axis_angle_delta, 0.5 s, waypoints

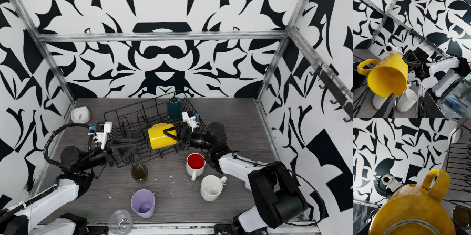R 297 -28 264, 19 98 3, 28 -3 -96, 81. L 240 90 295, 28 -95 16, -81 -14 58, 38. Camera -121 -56 889, 63 -1 -78, -1 -100 0

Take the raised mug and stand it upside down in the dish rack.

right position: 4.6 0.6 -3.7; rotation: -0.88 -0.46 0.13 23.8; gripper: 4.0
left position: 1.0 -0.7 -2.6; rotation: -0.30 0.95 -0.01 26.8; gripper: 9.6
